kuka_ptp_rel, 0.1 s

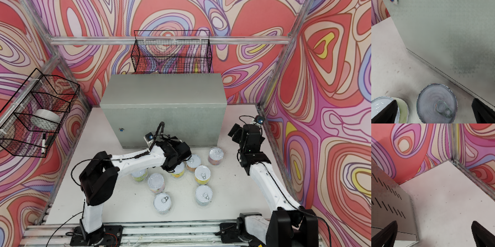R joints 2 68 43 -2 15 25, 378 -342 203, 87 -24 -44, -38 -88 -28, 93. L joints -54 115 86 -62 -57 -91, 331 93 120, 65 52 -55, 61 -79 -2, 93. Camera -119 -64 880, 63 -1 -78, -2 -100 -1

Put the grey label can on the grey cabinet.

L: PTP_REL {A1 0.18, A2 0.19, A3 -0.17, A4 0.59, A5 0.01, A6 0.31}
